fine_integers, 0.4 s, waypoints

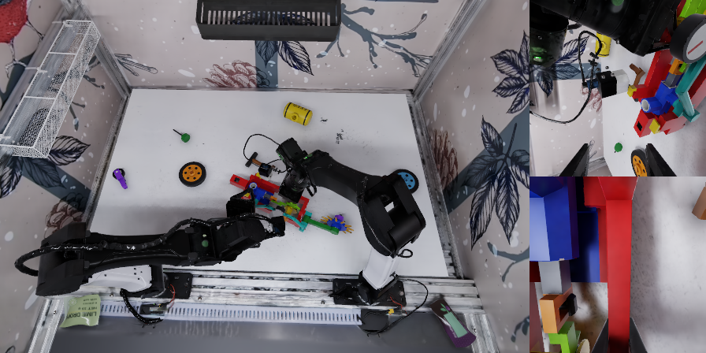R 288 -68 33, 10 23 -97, 92 -40 0, 12. L 212 39 160, 88 -22 -43, -44 0 -90, 46. Camera -100 -22 908, 45 3 -89, 4 -100 -1
28841,-6817,3260,-24997,-16304,-3232,1189,21216,3881,15984,-14699,16864,-11583,4564

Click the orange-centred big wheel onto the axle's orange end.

28842,-6817,3260,-24979,-16327,-3228,0,24290,9085,17687,-17828,17611,-7836,4566
